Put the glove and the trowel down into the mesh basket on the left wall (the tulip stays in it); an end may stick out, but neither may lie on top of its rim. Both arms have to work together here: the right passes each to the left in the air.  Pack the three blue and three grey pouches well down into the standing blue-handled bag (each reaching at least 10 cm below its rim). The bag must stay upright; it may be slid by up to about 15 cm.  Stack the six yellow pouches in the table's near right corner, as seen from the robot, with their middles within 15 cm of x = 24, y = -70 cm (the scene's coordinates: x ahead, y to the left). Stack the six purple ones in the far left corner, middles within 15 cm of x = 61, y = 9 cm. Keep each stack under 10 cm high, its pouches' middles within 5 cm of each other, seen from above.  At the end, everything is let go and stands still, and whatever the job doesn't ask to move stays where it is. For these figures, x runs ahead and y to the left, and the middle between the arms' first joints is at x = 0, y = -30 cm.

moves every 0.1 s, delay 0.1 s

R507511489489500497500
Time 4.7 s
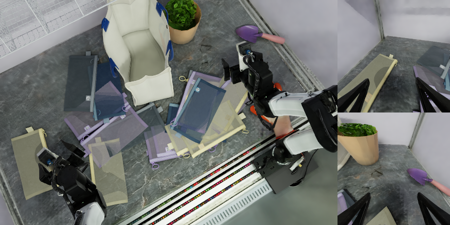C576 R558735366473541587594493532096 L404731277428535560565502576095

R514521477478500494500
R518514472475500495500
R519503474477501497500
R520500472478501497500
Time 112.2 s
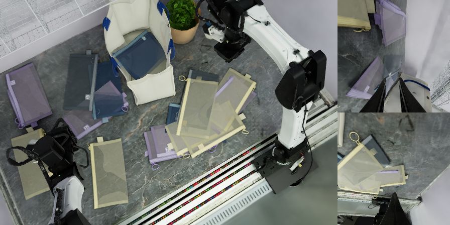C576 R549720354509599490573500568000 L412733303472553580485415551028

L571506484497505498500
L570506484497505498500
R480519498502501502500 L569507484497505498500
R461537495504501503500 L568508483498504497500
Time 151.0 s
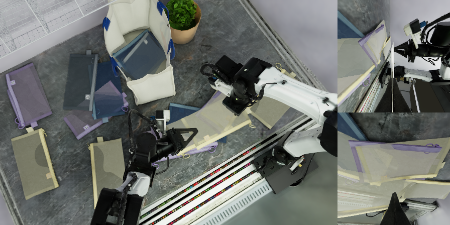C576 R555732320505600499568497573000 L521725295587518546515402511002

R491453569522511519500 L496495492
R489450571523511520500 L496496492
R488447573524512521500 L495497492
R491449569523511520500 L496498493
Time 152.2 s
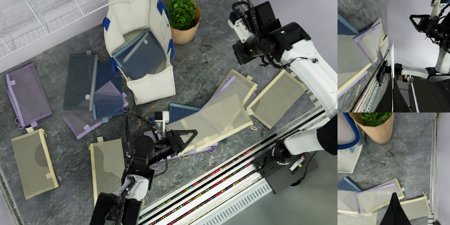C576 R554710358480591536586499550000 L521723293588516545512401510002

R496492504503500502500
R498495502
R500497500
R500498500
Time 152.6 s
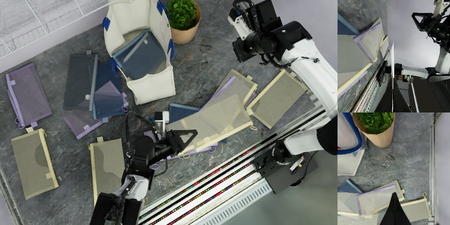C576 R553708360478590539587500550000 L521723293588516545513401510002

hold
hold
L516497516500493502500
L532495531499487503500
L551493538500485503500
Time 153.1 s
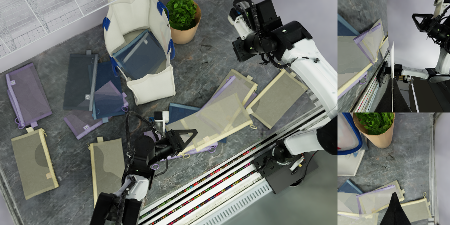C576 R553708360478589539587500550000 L522723294586516548513401510002

L561496539500486502500
L560512537496486502500
L559524536493485503500
L558523536493485502500
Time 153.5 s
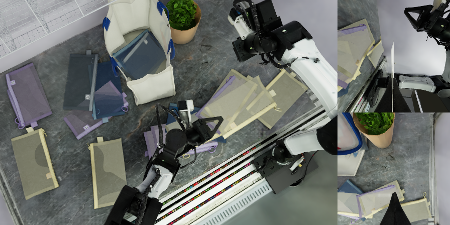C576 R553708360478589539587500550000 L543717303583514555514401504002

L560519536495485501500
L560514534498485499500
L562512532500486497500
L563526522500488498500
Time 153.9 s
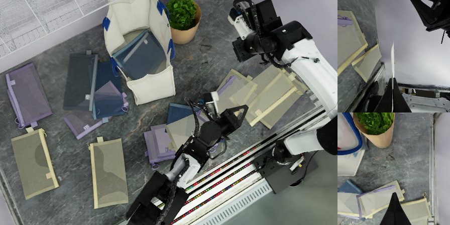C576 R553708360478589539587500550000 L563718313577512563512401504002

L563538513499490498500
L547552506493494505500
L531558502489497509500
L515547504489498509500
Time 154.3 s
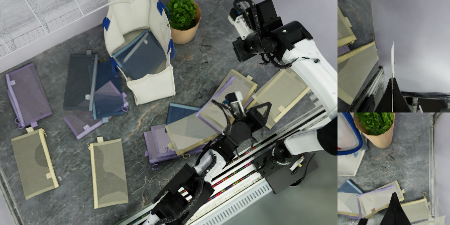C576 R553708360478589539587500550000 L583726316574511567512401503002

L508537507491498507500
L506536505494498504500
L504539503495498503500
L502538502495498503519
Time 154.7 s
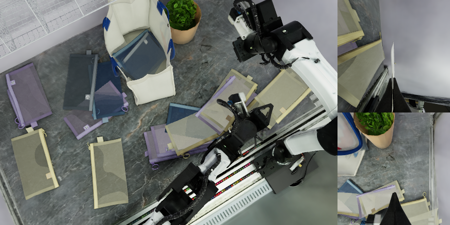C576 R553708360478589539587500550000 L585732317573517566517402508002

L502531501496498502519
L503520502497498501512
L503515502
L500528499490498507500
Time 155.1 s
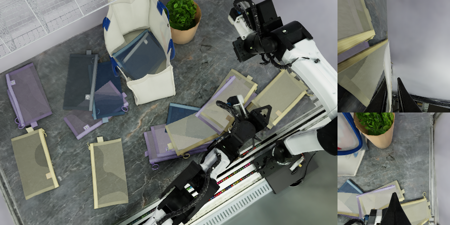C576 R553708360478589539587500550000 L585738317572521566519402510020

L497543496481497514500
L495545494477497518500
L495538494477497518500
L499518498482497514500
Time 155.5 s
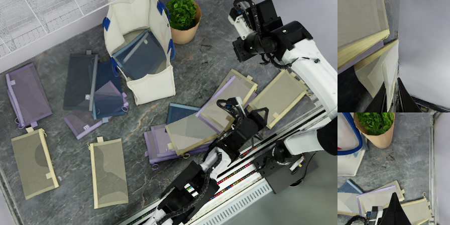C576 R553708360478589539587500550000 L584746316569536563529407522020

L503500503487497509500
L504493503492497505500
L502495501495497503500
L499500498496497502500
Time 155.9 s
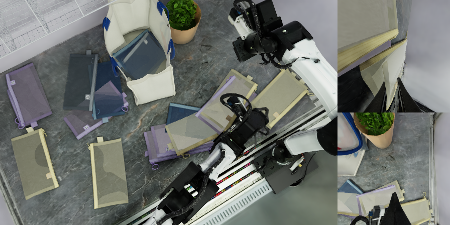C576 R553708360478589539587500550000 L585747317565548559536412532020

L499500499497497502500
L500497500498498501500
L501496500
L501494501
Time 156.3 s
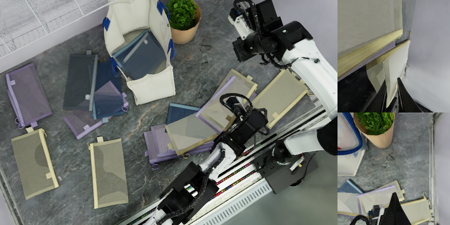C576 R553708360478589539587500550000 L584749316563551558538414534020

L502493502
L502492502
L502494501
L502497500
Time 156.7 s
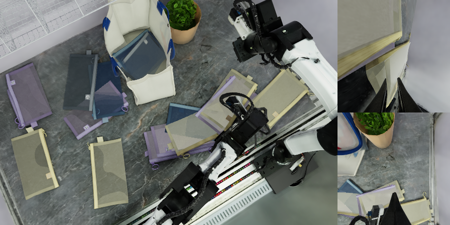C576 R553708360478589539587500550000 L584748317562552559537414536020

hold
hold
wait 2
R510521491490502496500 L492498491
R519541483481505491500 L483495483501500499500
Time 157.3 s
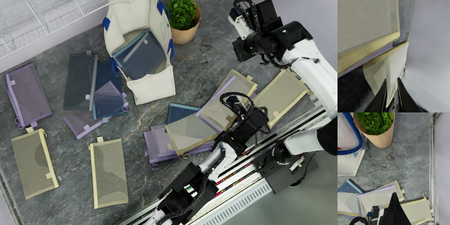C576 R553708360478589539587500550000 L584747317562551559537414535020

R525559478474506488500 L476486477
R528569477470507486500 L476476477501500499500
R528570477469507485500 L468467483502497497509
R527566477471507486500 L457464487503495496509
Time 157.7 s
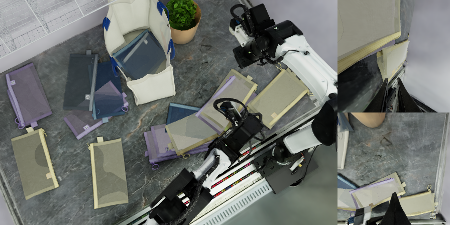C576 R559723355489597520589501545000 L577742310562552558538415536022

R525562480473507487500 L443476489502492497510
R524561481475507488500 L435488493502490498505
R517550487483505491500 L428499495501489499507
R510541491490503495500 L428504493501489500505
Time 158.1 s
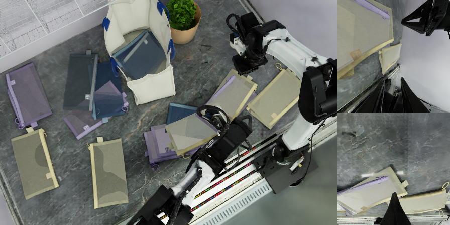C576 R566743352501600496592501539000 L561731304560549563533413536034

R505528494495501497500 L429507489500489500500
R504521496497501498500 L430509487500489501500
R505520493495500498500 L452508492500492500500
R507520488494500497500 L474508497500495500500
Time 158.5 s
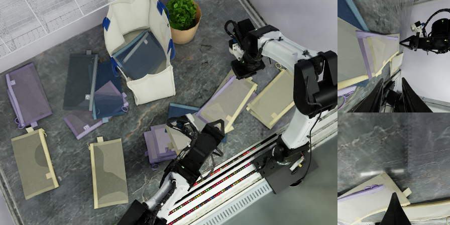C576 R567750351502600493593500538000 L539731300552550569529413540037

R507517488493500497500 L492507500
R506512490494500497500 L495508499
R505509491494500497500 L496510498
R505509491494500497500 L496511498
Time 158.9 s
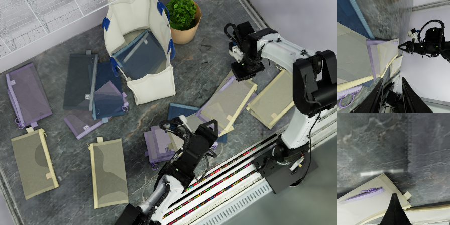C576 R567752350503600493593500538000 L535730301551549571528413540037

R505509491494500497500 L496510498
R505509491494500497500 L496509499
R505509491494500497500 L497507500
R505508491494500497500 L498506500
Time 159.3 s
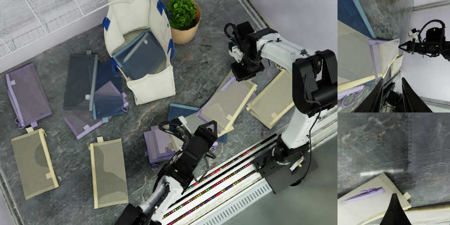C576 R567753350503600492593500538000 L535731300551548571527413540037

R505508491495500498500 L498506500
R505508491495500498500 L499506500
R505508491495500498500 L499506500
R505508491495500498500 L499504500
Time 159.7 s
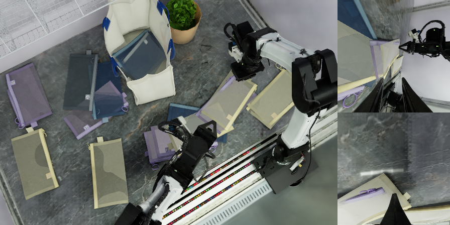C576 R567753350503600492593500538000 L535732300550549571527413540037

R505508491495500498500
R505508491495501498500
R505508491495501498500
R505508491495500498500
R505508491495500498500 L505503505501501500500
R505508491495500498500 L510506511
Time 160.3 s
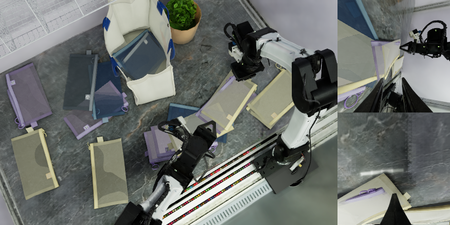C576 R567753350503600492593500538000 L534733300550549571528413541037

R505507491495500498500 L514507516502502499500
R505507491495500498500 L517502521503502498500
R505508491495501498500 L515497518505502497500
R505508491495501498500 L512498513506502496500
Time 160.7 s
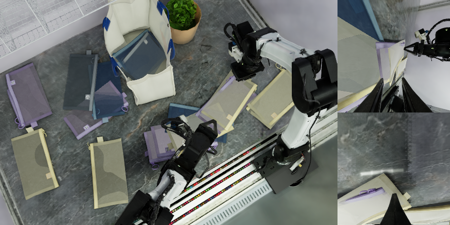C576 R567753350503600492593500538000 L536739303549552570529414543037

R505508491495500498500 L508504508505502497500
R505508491495500498500 L507509505504502498500
R505508491495500498500 L505515502502502499500
R505507491495500498500 L503520500501502500500
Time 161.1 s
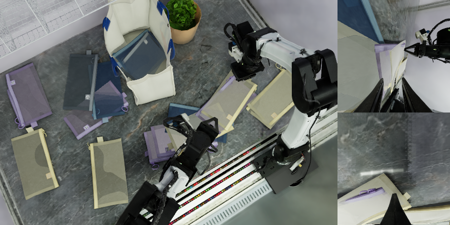C576 R567753350503600492593500538000 L538743305550550571528413541037

R505508491495500498500 L503514499
R505508491495501498500 L502509498
R505508491495501498500 L503510499498502502500
R505508491495500498500 L505511502497502503500
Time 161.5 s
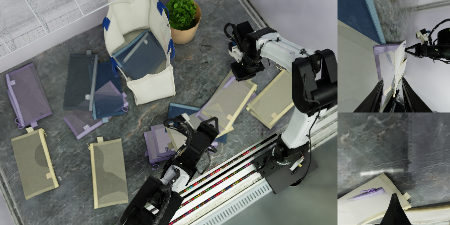C576 R567753350503600492593500538000 L539745306551547573526412539037

R505508491495500498500 L508511506497502503500
R505507491495500498500 L510511508497502503500
R505508491495500498500 L510512508496502504500
R505508491495500498500 L509513507495502504500
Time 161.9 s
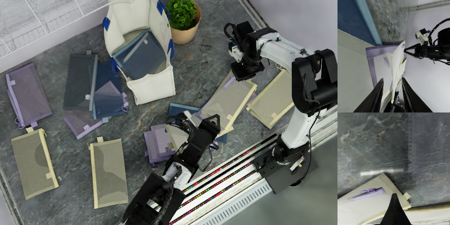C576 R567753350503600492593500538000 L541745309551546573525411538037

R505507491495501498500 L507507504495502504500
R505507491495501498500 L506501502494502505500
R505508491495500498500 L508486504498502502500
R505507491496500498500 L510471508503502499500
